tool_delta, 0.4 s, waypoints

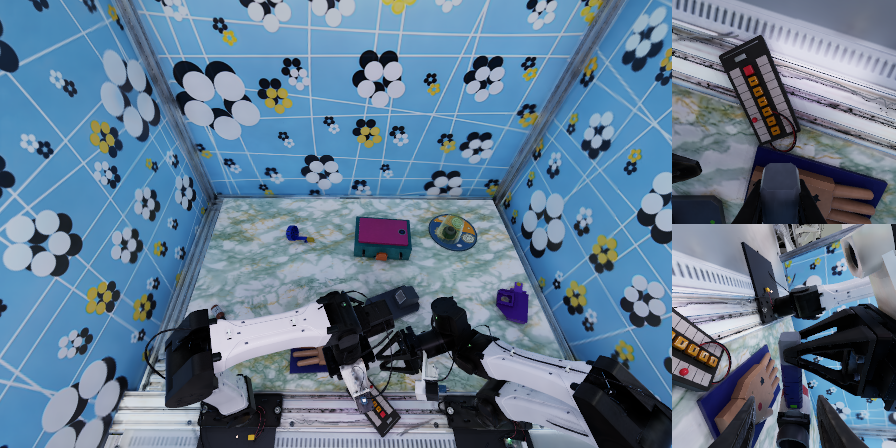R 112 754 204, -94 21 -27, -27 -93 24, 44. L 38 755 180, 15 97 -20, -95 8 -31, 24. Camera 883, 0 77 64, 100 0 0

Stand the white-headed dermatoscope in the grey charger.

R482518508498500496499 L516495480510503516476
